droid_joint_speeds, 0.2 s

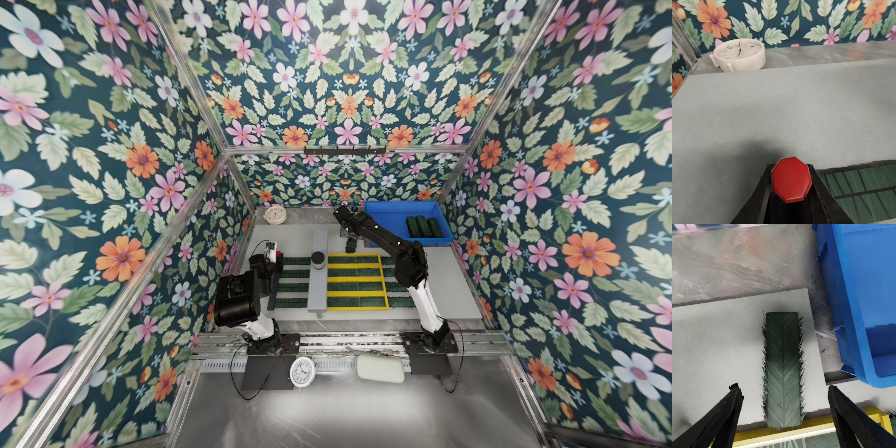R joints 39 131 123 -59 23 43, 460 -25 116, 50 -10 -86, -15 -99 3, 69. L joints 15 90 19 45 21 9, 367 342 63, 89 -12 -45, -14 -99 0, 25. Camera -119 63 898, 63 0 -77, -1 -100 0

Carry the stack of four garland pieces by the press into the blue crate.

[-0.06, 0.19, -0.11, 0.34, -0.05, -0.09, 0.24, -0.01, 0.00, 0.00, 0.00, -0.01, -0.01, 0.87]
